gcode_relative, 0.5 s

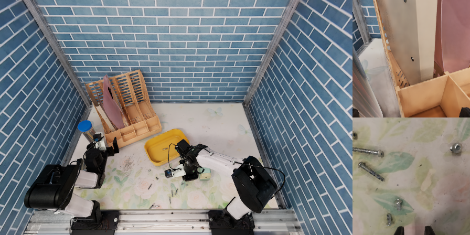R 187 -98 51, -5 22 -97, 96 27 1, 22. L 361 323 118, 97 12 -20, 12 -99 -3, 93. Camera -122 -51 901, 63 -1 -77, -1 -100 1

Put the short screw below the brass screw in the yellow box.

T1 G91 G1 X-8.9 Y-2.8 Z-7.3 A-0.1 B0.0 C-0.2 S22.4
